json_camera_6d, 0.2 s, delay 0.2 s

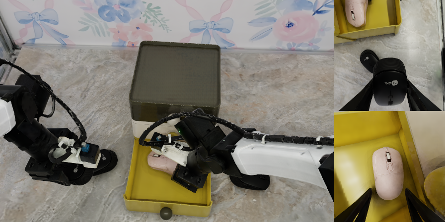R 41 136 830, -32 26 91, 40 -83 39, 70. L -213 129 749, 34 59 73, -21 80 -55, 59. Camera 778, -1 -61 -79
{"right": {"position": [0.041, 0.136, 0.830], "rotation": [-0.857, -0.489, -0.162, 0.401, -0.831, 0.385], "gripper": 0.070}, "left": {"position": [-0.213, 0.129, 0.749], "rotation": [0.916, -0.033, -0.399, -0.212, 0.805, -0.554], "gripper": 0.059}}

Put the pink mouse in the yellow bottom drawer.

{"right": {"position": [0.054, 0.132, 0.780], "rotation": [-0.858, -0.488, -0.159, 0.401, -0.831, 0.386], "gripper": 0.069}, "left": {"position": [-0.187, 0.129, 0.747], "rotation": [0.917, -0.035, -0.398, -0.210, 0.805, -0.555], "gripper": 0.054}}
